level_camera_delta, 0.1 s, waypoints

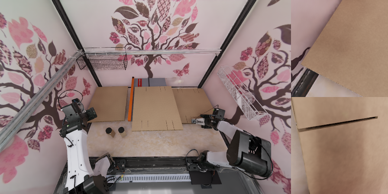R 465 749 365, 2 84 54, 2 -54 84, 58. L -397 553 320, -36 66 66, 88 0 48, 75. Camera 800, -1 77 64, 100 1 0

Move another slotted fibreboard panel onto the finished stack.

R484517463486501508500 L501501500501500501501
